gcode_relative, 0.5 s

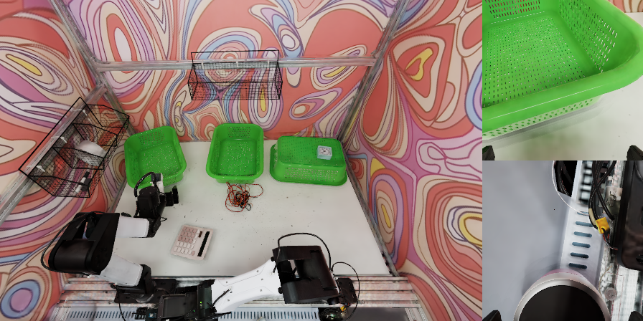R -73 159 53, -7 48 -87, 99 15 0, 88. L 376 313 83, 90 12 -42, 10 -99 -8, 91. Camera -122 -52 853, 65 3 -76, 0 -100 -3

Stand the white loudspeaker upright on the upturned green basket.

T1 G91 G1 X0.0 Y1.0 Z-5.7 A0.1 B-0.2 C0.1 S81.8
